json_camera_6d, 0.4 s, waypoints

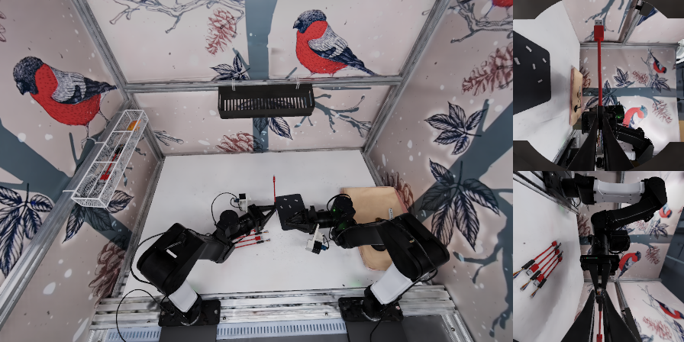R 115 181 770, -100 7 -3, -2 -65 -76, 12. L 60 140 802, 86 -40 32, -1 -64 -77, 7. Camera 891, -1 -64 -77
{"right": {"position": [0.115, 0.181, 0.770], "rotation": [0.075, 0.757, -0.650, -0.020, -0.650, -0.759], "gripper": 0.012}, "left": {"position": [0.060, 0.140, 0.802], "rotation": [-0.513, -0.655, 0.554, -0.008, -0.642, -0.767], "gripper": 0.007}}

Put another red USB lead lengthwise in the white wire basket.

{"right": {"position": [0.114, 0.178, 0.771], "rotation": [0.065, 0.761, -0.646, -0.016, -0.646, -0.763], "gripper": 0.000}, "left": {"position": [0.060, 0.140, 0.802], "rotation": [-0.513, -0.655, 0.555, -0.008, -0.642, -0.766], "gripper": 0.000}}
